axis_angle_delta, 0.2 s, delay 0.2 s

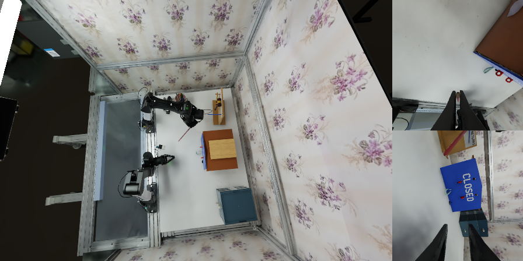R 188 -26 97, 99 13 -10, 13 -22 97, 33. L 346 183 161, 4 -21 -98, 55 -81 20, 6. Camera 352 -168 1279, 3 27 -96, 99 -11 0

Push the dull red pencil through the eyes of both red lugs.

right position: 0.0 -0.1 0.1; rotation: 0.44 -0.45 -0.77 0.5; gripper: 3.3
left position: -1.3 -5.4 -2.9; rotation: -0.46 0.62 0.63 14.1; gripper: 0.0
